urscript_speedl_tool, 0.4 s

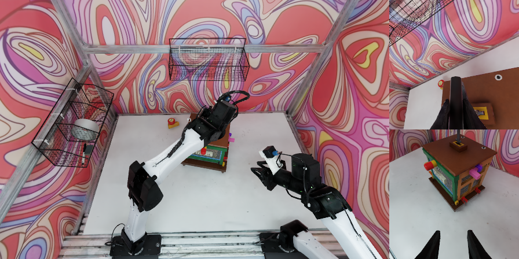R 233 646 340, -56 51 65, 76 2 65, 34. L 59 580 562, -8 44 89, 86 48 -16, 15. Camera 905, 0 77 63, 100 1 0

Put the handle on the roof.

speedl(in_tool([0.000, 0.000, 0.000, 0.00, 0.00, 0.00]), a=5) # right
rq_move(161) # right
speedl(in_tool([-0.009, 0.006, 0.004, 0.00, 0.00, 0.00]), a=5) # left
rq_move(255) # left
